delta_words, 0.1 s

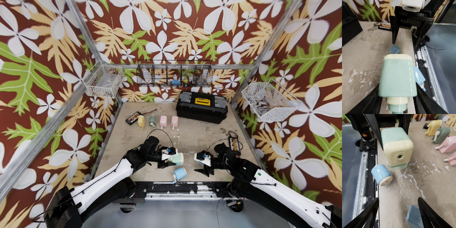R 152 667 167, -75 64 17, 21 -1 98, 77. L 17 648 185, 84 54 4, 6 -3 -100, 54. Camera 795, 0 78 63, 100 0 0

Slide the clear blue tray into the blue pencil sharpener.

R right 44 down 21 away 4 tipnear 3 cw 9 tipright 6 L right 9 down 1 away 23 tipaway 2 ccw 9 tipright 5 close 41
